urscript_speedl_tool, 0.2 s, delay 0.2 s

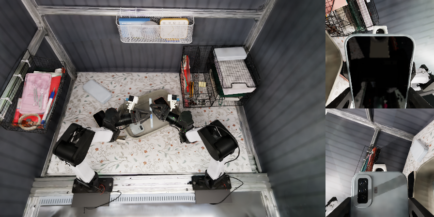R -37 785 458, -88 -14 44, 1 95 32, 74. L -54 796 425, 97 -6 22, 1 -94 -33, 74. Camera 992, 2 87 50, 100 -2 0

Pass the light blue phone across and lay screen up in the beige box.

speedl(in_tool([0.000, 0.000, 0.000, 0.00, 0.00, 0.00]), a=5) # right
rq_move(144) # right
speedl(in_tool([0.000, 0.000, 0.000, 0.00, 0.00, 0.00]), a=5) # left
rq_move(159) # left
